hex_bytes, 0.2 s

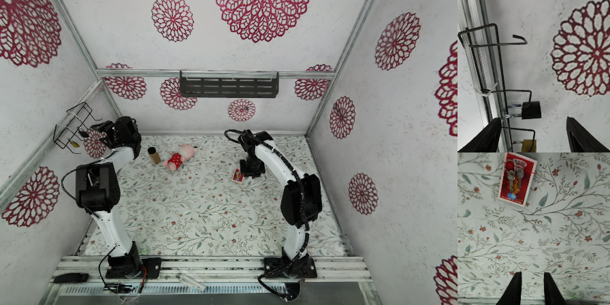R 101 718 468, -2 100 6, 100 2 2, 23. L -577 596 611, -98 2 20, 0 100 -9, 69. Camera 878, 1 76 65, 100 -1 0

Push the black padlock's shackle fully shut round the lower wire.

800800800800800800C478038088067FB7FB808423
